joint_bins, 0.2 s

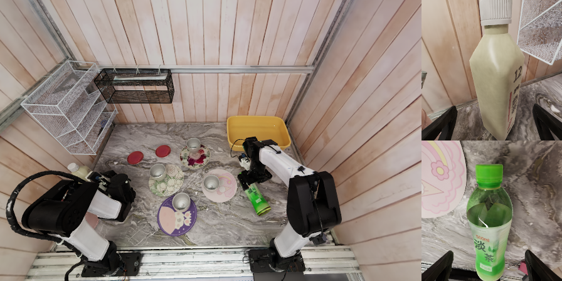R joints 12 98 70 -67 2 -10, 277 -255 84, -9 -4 -100, 37 -93 0, 88. L joints -6 101 15 69 -74 -15, 281 439 115, 37 93 -7, 93 -37 -2, 95. Camera -51 -59 801, 64 -1 -77, -2 -100 0

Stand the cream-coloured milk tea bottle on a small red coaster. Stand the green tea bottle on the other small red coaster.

128 130 115 142 128 128 237 142 141 140 129 130 128 255
